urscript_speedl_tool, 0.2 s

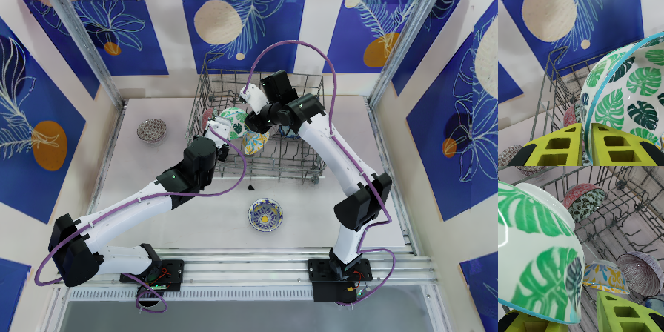R 1 652 552, -50 72 49, 63 -9 77, 17. L -103 633 503, 13 17 98, 93 32 -18, 4. Camera 960, -1 86 51, 100 1 0

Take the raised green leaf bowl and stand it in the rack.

speedl(in_tool([0.004, 0.000, -0.004, 0.00, 0.00, 0.00]), a=5) # right
rq_move(255) # right
speedl(in_tool([0.003, -0.001, 0.002, 0.00, 0.01, -0.02]), a=5) # left
rq_move(255) # left
